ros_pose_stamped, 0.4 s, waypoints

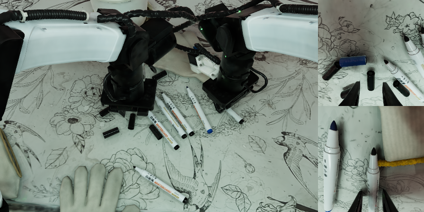R 311 -119 14, -1 -1 -100, 69 -72 0, 29. L 263 81 32, -1 0 -100, -3 -100 0, 32. Camera -108 -5 703, 51 4 -86, 7 -100 0
right_pose: {position: {x: 0.3113, y: -0.1192, z: 0.0142}, orientation: {x: 0.929, y: 0.371, z: -0.008, w: 0.002}}
right_gripper: {position: 0.0288}
left_pose: {position: {x: 0.2631, y: 0.0811, z: 0.0321}, orientation: {x: -1.000, y: 0.016, z: 0.004, w: 0.001}}
left_gripper: {position: 0.0325}

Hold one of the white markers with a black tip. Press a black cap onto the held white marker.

right_pose: {position: {x: 0.3081, y: -0.1221, z: 0.0025}, orientation: {x: 0.932, y: 0.363, z: -0.006, w: 0.004}}
right_gripper: {position: 0.0263}
left_pose: {position: {x: 0.2602, y: 0.0837, z: 0.0070}, orientation: {x: -1.000, y: 0.014, z: 0.006, w: 0.003}}
